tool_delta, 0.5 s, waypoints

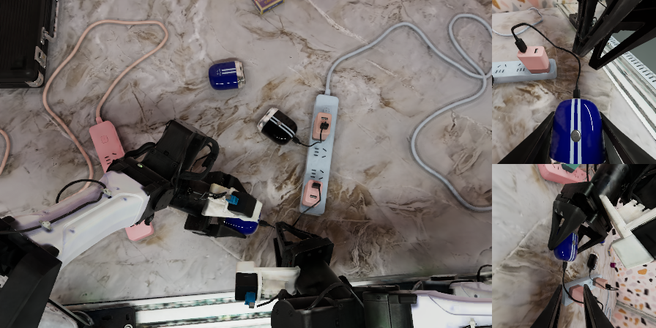R 61 711 57, -42 61 68, 6 -73 69, 29. L -1 761 93, 77 58 -26, -29 -5 -96, 57. Camera 813, 1 97 24, 100 -1 0

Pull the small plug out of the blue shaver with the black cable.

R502501500500501501499 L522502485497509507459
